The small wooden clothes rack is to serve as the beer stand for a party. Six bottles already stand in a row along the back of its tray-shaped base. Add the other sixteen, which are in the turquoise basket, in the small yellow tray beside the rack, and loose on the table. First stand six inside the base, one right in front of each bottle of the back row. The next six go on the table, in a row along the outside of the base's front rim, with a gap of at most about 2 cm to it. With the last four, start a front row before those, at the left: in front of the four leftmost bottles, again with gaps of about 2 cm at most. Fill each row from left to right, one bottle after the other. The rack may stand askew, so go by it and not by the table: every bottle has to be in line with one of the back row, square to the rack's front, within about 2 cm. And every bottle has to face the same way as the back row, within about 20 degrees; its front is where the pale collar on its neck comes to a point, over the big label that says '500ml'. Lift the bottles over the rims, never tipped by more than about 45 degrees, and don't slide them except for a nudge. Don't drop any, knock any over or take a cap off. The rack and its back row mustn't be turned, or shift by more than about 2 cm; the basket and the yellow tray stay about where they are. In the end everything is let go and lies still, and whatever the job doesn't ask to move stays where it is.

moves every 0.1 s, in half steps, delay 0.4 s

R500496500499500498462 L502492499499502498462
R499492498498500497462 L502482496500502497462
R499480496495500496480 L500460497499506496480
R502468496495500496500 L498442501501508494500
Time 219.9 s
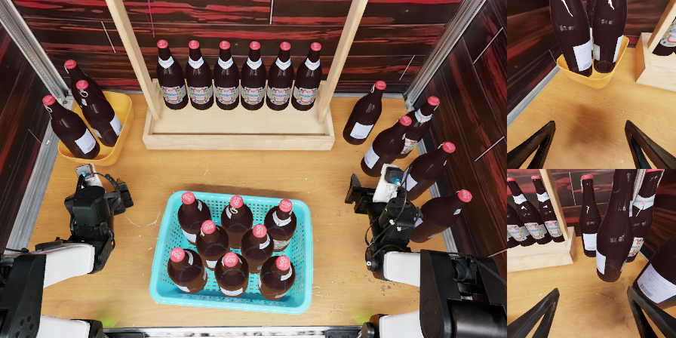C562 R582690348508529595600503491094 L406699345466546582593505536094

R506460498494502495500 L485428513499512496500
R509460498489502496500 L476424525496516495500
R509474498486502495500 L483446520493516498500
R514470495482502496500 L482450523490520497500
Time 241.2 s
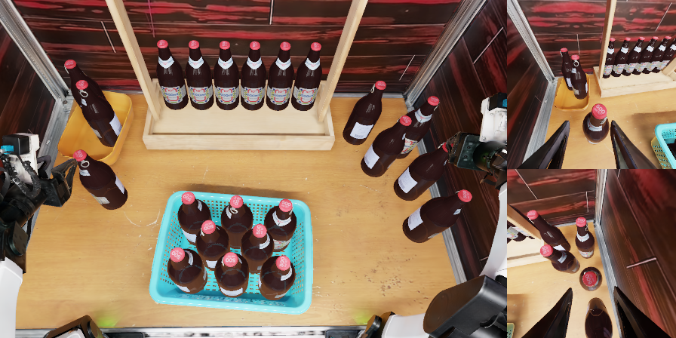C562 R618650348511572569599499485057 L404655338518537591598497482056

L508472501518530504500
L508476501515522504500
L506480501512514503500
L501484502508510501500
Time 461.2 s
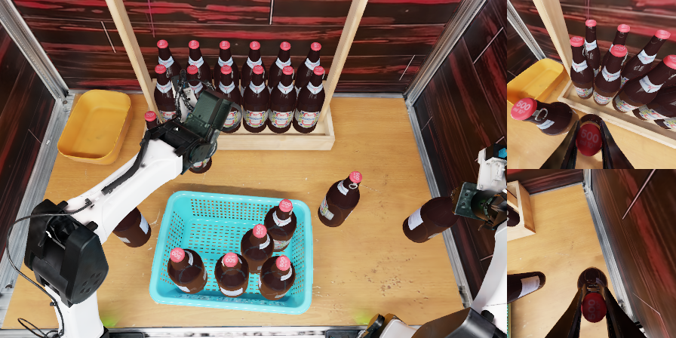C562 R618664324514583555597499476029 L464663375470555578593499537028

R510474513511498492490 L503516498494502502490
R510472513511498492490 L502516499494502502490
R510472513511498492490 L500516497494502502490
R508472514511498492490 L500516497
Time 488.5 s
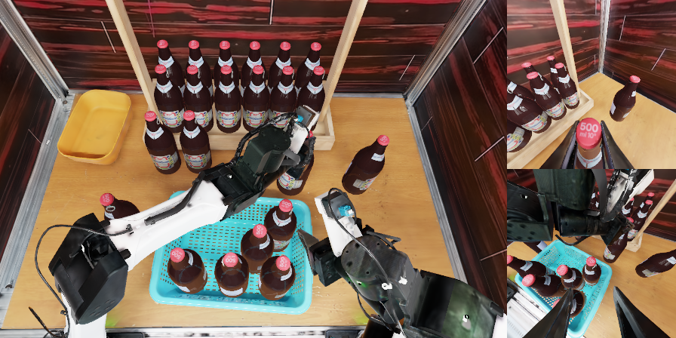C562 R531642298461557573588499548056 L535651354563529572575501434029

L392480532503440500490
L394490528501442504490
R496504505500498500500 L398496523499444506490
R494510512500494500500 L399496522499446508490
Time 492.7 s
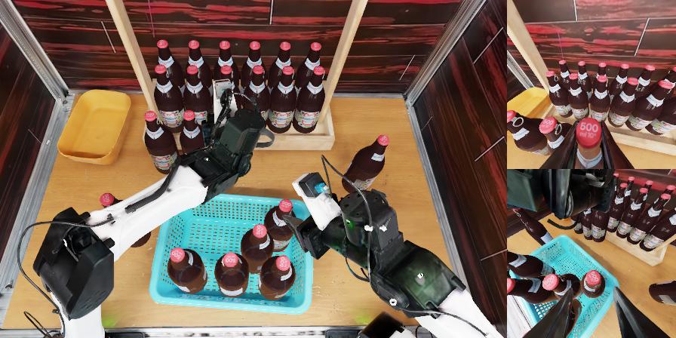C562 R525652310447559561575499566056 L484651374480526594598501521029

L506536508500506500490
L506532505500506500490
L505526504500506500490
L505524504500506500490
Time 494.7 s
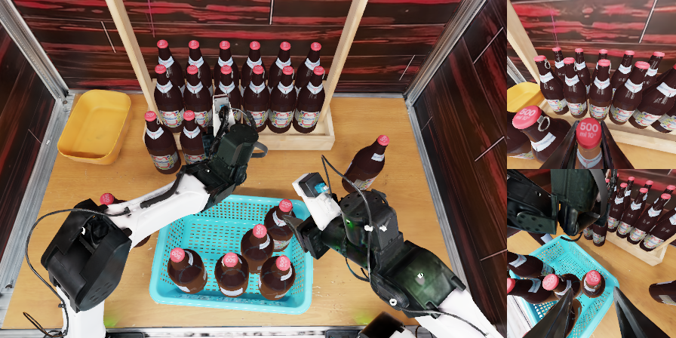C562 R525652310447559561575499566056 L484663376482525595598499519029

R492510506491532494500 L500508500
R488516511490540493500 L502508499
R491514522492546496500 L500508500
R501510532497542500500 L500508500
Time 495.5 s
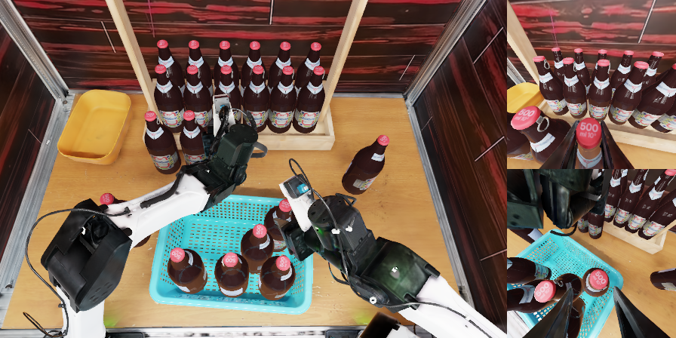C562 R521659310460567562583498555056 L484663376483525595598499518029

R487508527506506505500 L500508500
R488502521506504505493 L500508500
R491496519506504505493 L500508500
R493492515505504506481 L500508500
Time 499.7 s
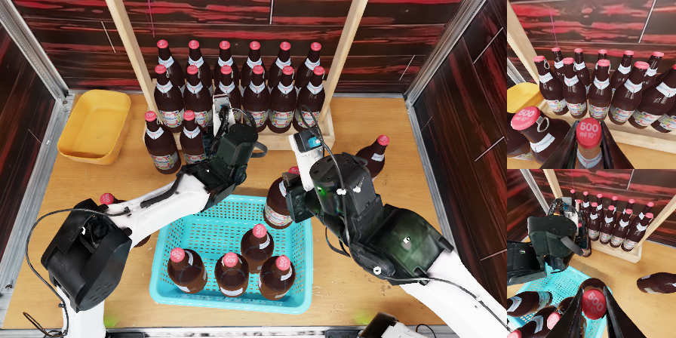C562 R522637322466560573591500542029 L484663376482525595598499518029

R494494485494490499490 L499504498
R495494486496492501490 L499504498
R497502490496494501490 L499504498
R500506493 L499504498
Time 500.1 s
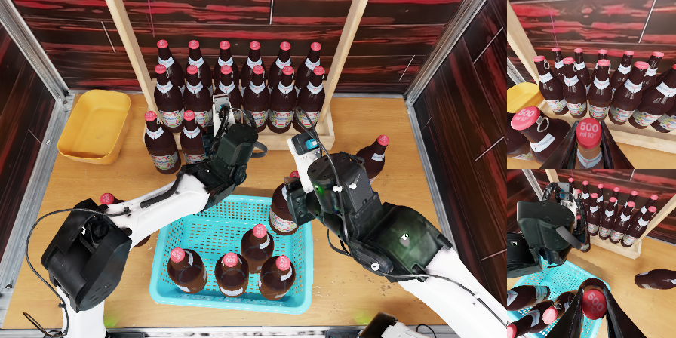C562 R522639320468564570590498544029 L484663376482525595598499518029

R501506494 L499504498
R503504498 L499504498
L499504498
L499504498
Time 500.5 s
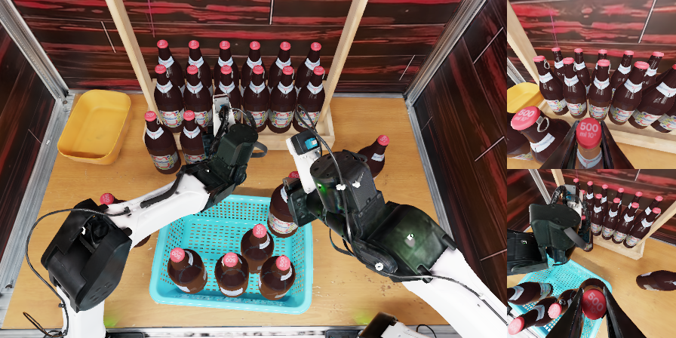C562 R522638319465565568588499547029 L484663376482525595598499518029

L499504498
L499504498
L499504498
L499504498
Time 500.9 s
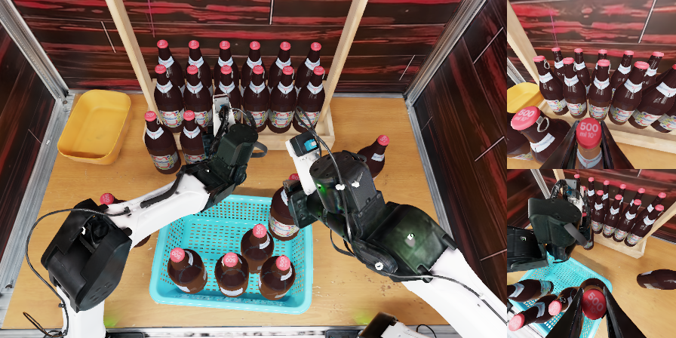C562 R522638319465566567588499547029 L484663376482525595598499518029

L499504498
L499504498
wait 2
L499504498
L499504498
L500504500500500500528
L500504500500500500528
L500502500498500501524
L502488503
L504480505
L502478506507500500500
L504478505507500500500
L504480505507500500500
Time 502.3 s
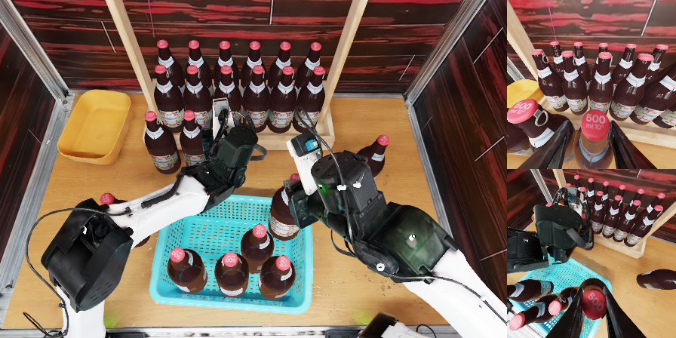C562 R522638318464565567588499547029 L484666375483527595598500518055

L503470498
L503462490
L502448479501498502500
L501432467
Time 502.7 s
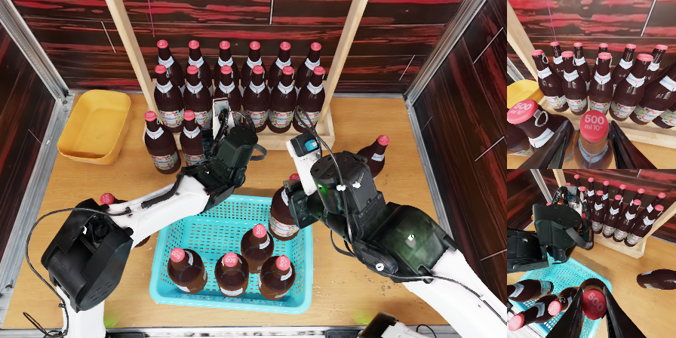C562 R522639319464565567588499547029 L484665375483527595598500518055

L502418456501502502500
L500406450
L495422459502510499500
L492444469499518498500
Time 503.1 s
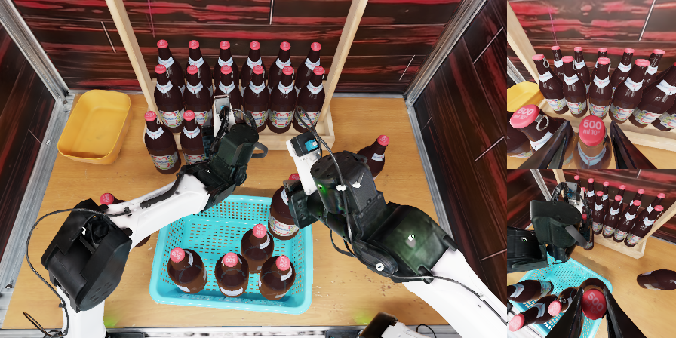C562 R522638319464565567588500547029 L485663375482526595598501518055

R501488502 L491466472496532501500
R500478503499496498490 L493482468492542503500
R496454508499492498490 L491488467491550504500
R491432512499488498490 L492484466494554502500
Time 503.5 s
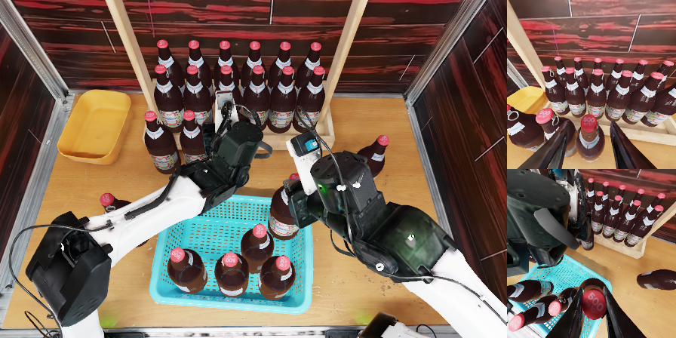C562 R522638319464565567588500547029 L487652370486525596599500515055

R481426529500482500490 L497482462494558499500
R474436539498478501490 L499484458494560499500
R470464554496474498490 L501486457496562501500
R465486563495470496490 L500492453496564501500
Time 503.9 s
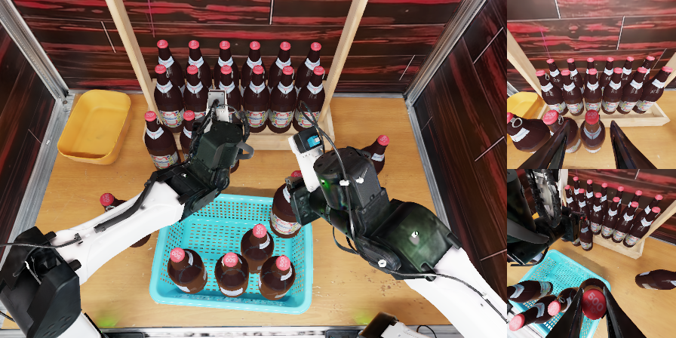C562 R523635320465565567588499547029 L485650366502529596600502497055

R462502563493468498490 L499498448495564504500
R459506563494468499490 L500502446495566504500
R457502556497468502490 L502504442494566505500
R455496553499468506490 L501506437494568505500
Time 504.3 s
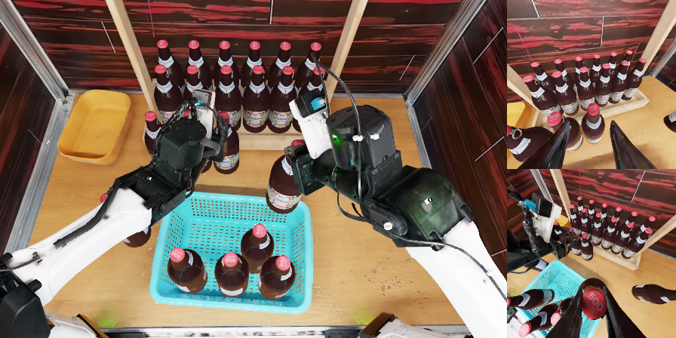C562 R521624329460562568586500551029 L482648362525532591596501473055

R454494549502470506490 L501508434494568505500
R454494549503470508490 L499510431494568505500
R454496546503472508490 L499512428492568506500
R456498545504472509490 L498510427492568506500
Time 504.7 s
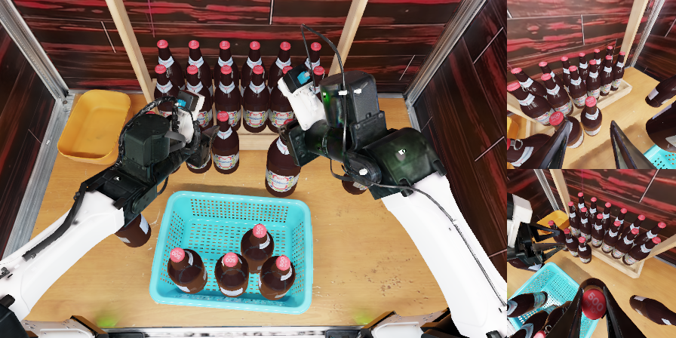C562 R519628342457566562582499558029 L479647358547534581586501449055

R458500541504474509490 L498500427495568504500
R459500538504474509490 L498490430497566502500
R459500535504476509490 L500494433497562502500
R459498533504476509490 L500506436494560502500
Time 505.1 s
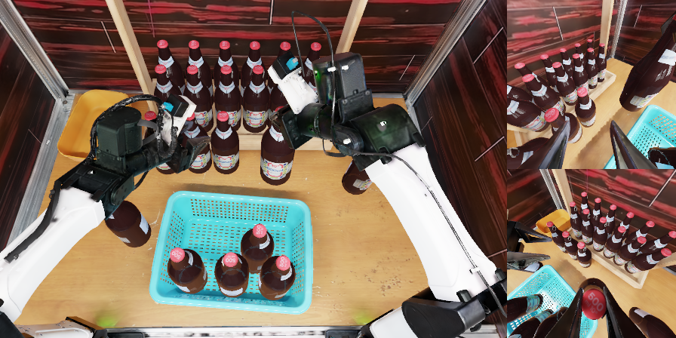C562 R516630350454567558578499563029 L476648353564538567572502430055

R463498530504478509490 L499514438491554502500
R464496529502478509490 L496514441491548502500
R467498527502480509490 L497508445493542500500
R468496524503480508490 L498504450493536498500
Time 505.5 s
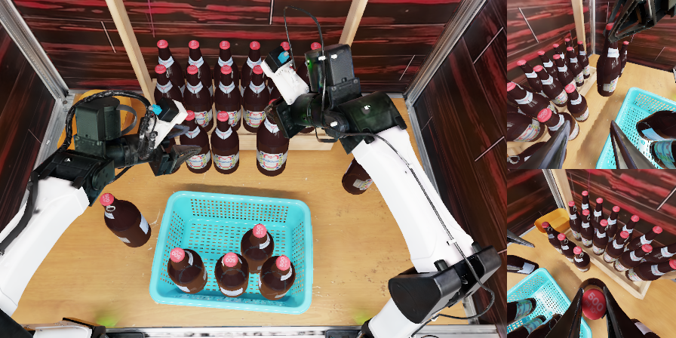C562 R513635359451567556574498567029 L473647347578541548551504414055

R473494507502482509490 L501502457493528498500
R472492503500482507490 L501502462492522496500
R472490503502484509490 L502500466494518495500
R471488504502484509490 L501498472492514493500
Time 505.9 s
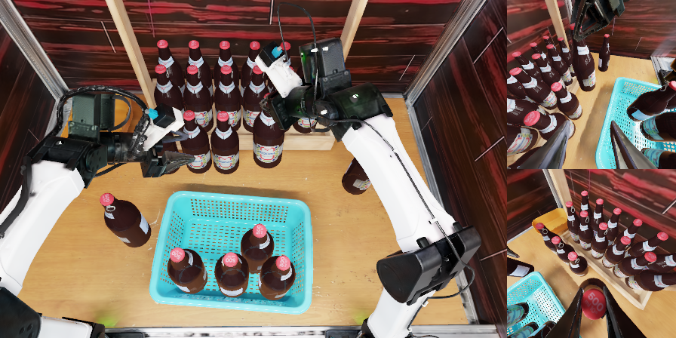C562 R511639366449567555572497570029 L472649342585544529530504405055

R472490503502484509490 L502496476492510493500
R475490503499484508490 L502496479492508493500
R475488503499484508490 L503494480494506492500
R477488502502486509490 L503494483494506492500
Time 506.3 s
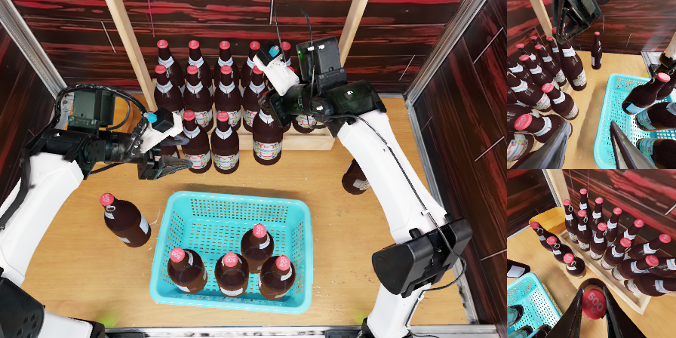C562 R510641369449567554571496570029 L471650339586546521522504403055

R479490498500486507490 L502494486495504494500
R478490491498486507490 L502496489495504496500
R478492491498486507490 L501498492
R477490489499486508490 L501500494
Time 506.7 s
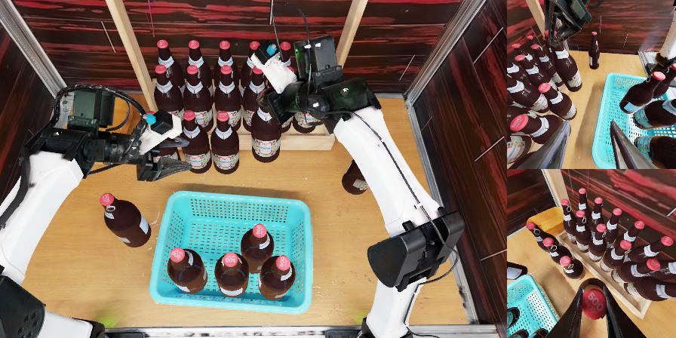C562 R510642372449567554570496571029 L471650338587546519520503402055

R479486488499486508490
R479484488499486508490
R479484488499486508490
R480486487499486508490
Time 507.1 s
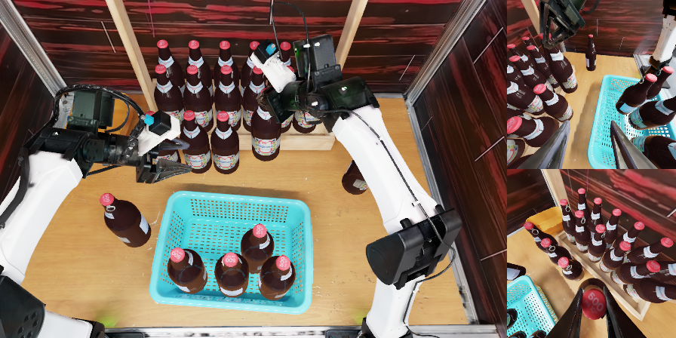C562 R510643373449567555570495571029 L471649336588544516518500402055

R485490486498488507490
R489498488495492504490
R494500492
R498502494
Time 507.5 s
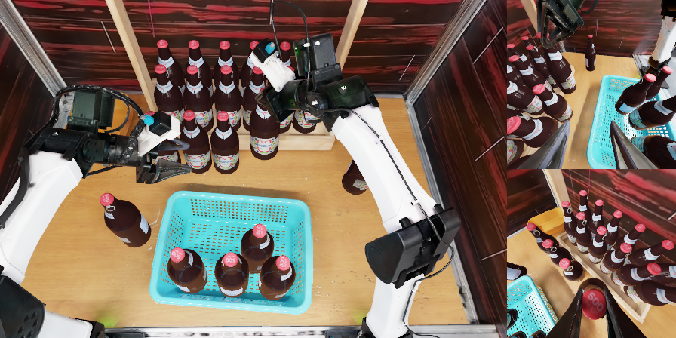C562 R509642373447566554569496572029 L471649336589544516518500402055

R502506496
R502510496
R502508499
R502506499
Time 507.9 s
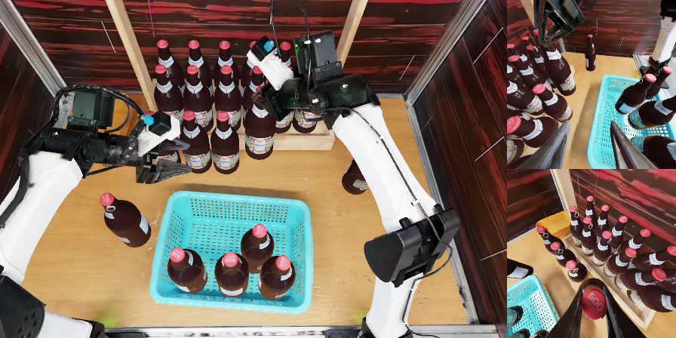C562 R507640372443564552566498575029 L471649336589544516518500402055

hold
hold
hold
R500508500501502502490
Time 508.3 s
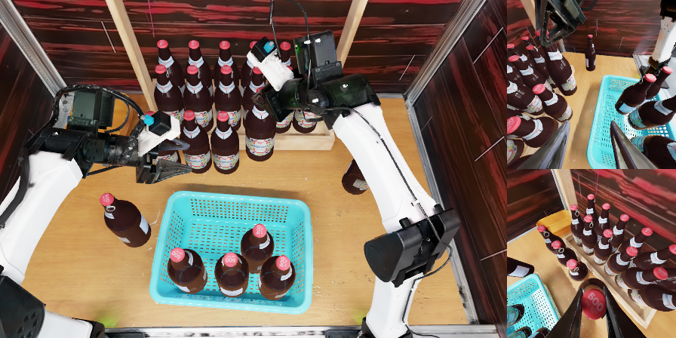C562 R507641372443565551566498576029 L471649336589544516518500402055

R499512498
R499524498504500505490
R499522496508500507490
R496518498512500509490
R492502499514500509490
R490482503518500511490
R488472507522502513490
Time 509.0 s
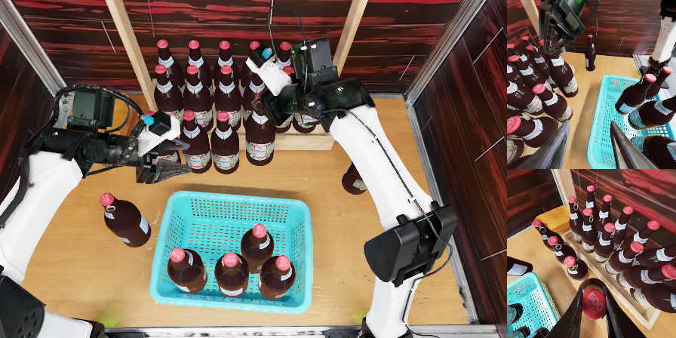C562 R507648372444567548566500576029 L471649336589544516518500402055

R489472506521502512490
R491478504518502511490
R492480499514502509490
R492480499514502509490
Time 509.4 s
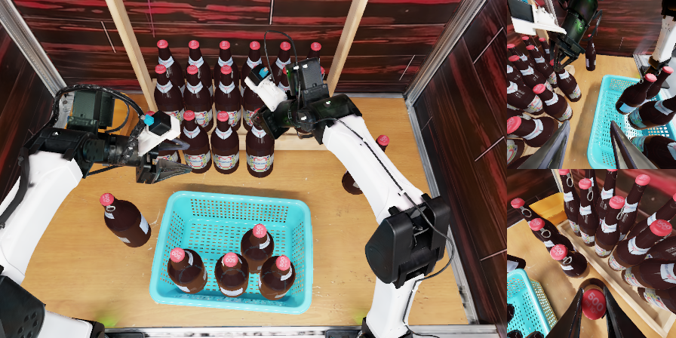C562 R507660373445569547566501575029 L471649336588544516518500402055

R494476495512502509490
R496484491509500506490
R496490488505500504490
R498494487
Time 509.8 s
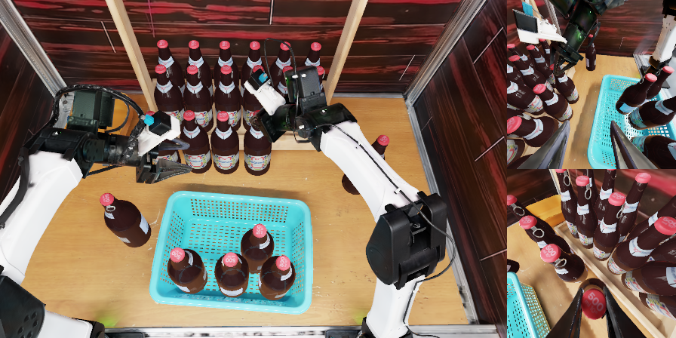C562 R506664375444566550566500575029 L471649336588544516518500402055

R499500486
R499506486
R501506484
R501510484
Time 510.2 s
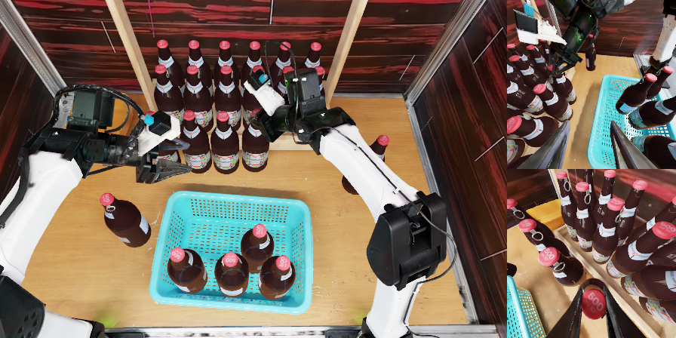C562 R505664376443563552566499575029 L471649336588544516518500402055

R501514484
R503514483
R503514483
R503514483
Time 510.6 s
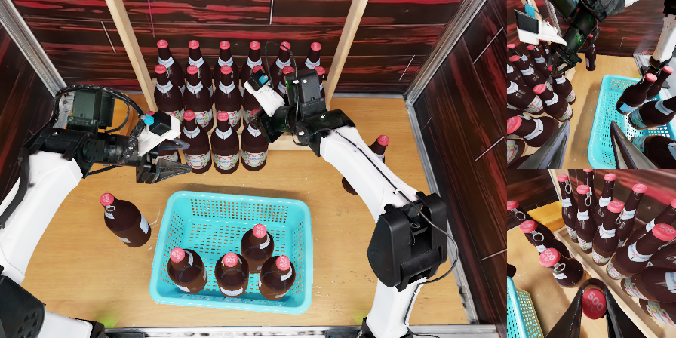C562 R505664376442562553566498575029 L471649336588544516518500402055

R503514483
R503514483
R503514483
R502514486
